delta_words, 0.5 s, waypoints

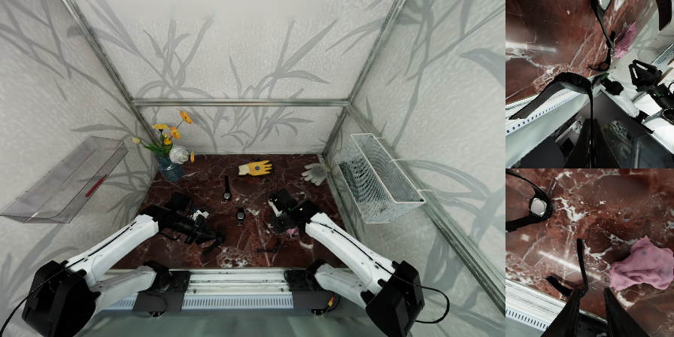R 115 674 251, -14 96 24, 90 2 43, 31. L -167 654 191, 82 54 -18, 56 -71 42, 2. Camera 800, 0 77 64, 100 0 0

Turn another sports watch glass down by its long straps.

R tipaway 0 open 1 L left 11 down 8 away 9 tipnear 21 ccw 15 tipleft 8 close 2
